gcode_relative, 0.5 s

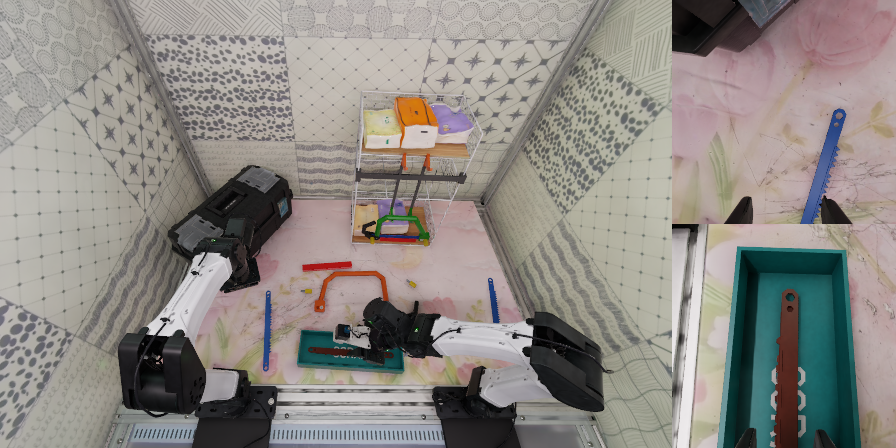R 119 10 72, 4 63 -77, 100 -6 1, 33. L 268 319 154, 21 17 -96, 35 -93 -8, 40. Camera -119 62 894, 63 -1 -78, 0 -100 1

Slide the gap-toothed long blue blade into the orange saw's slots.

T1 G91 G1 X0.2 Y0.3 Z0.6 A0.0 B-0.2 C0.3 S33.9
T2 G91 G1 X-22.0 Y-26.5 Z-48.4 A-4.5 B9.2 C-6.5 S40.0
